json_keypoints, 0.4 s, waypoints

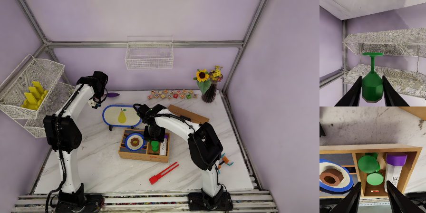R 273 -44 108, 2 3 -100, -12 -99 -3, 53. L 472 383 262, 26 89 -37, -96 28 -1, 39. Camera -125 -61 881, 63 -2 -77, -2 -100 0
{"right": {"points": [271.0, -47.2, 228.1, 277.4, -7.8, 109.2, 268.7, -80.3, 107.2]}, "left": {"points": [441.1, 275.6, 306.9, 443.8, 390.8, 262.1, 500.8, 374.4, 262.6]}}

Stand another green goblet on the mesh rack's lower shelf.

{"right": {"points": [268.8, -46.9, 226.9, 274.2, -9.3, 107.4, 265.6, -81.4, 106.4]}, "left": {"points": [442.4, 280.0, 307.2, 448.5, 393.9, 262.7, 496.1, 381.0, 263.4]}}
